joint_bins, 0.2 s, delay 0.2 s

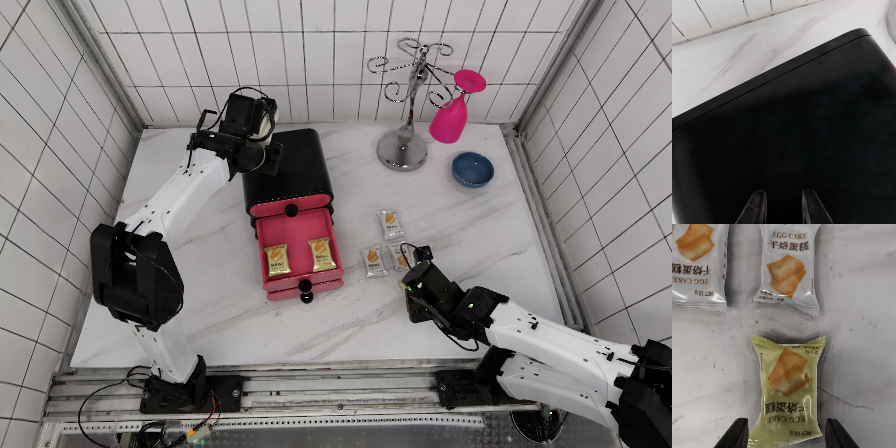R joints 46 58 25 -32 17 32, 188 -181 53, 50 9 -86, 18 -98 0, 45. L joints -18 104 93 -39 -1 -1, 469 149 201, 60 -19 -78, -31 -95 0, 22. Camera -109 22 884, 50 -2 -86, -3 -100 1

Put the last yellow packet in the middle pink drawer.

126 132 126 134 127 127 141 128 128 128 128 128 128 60
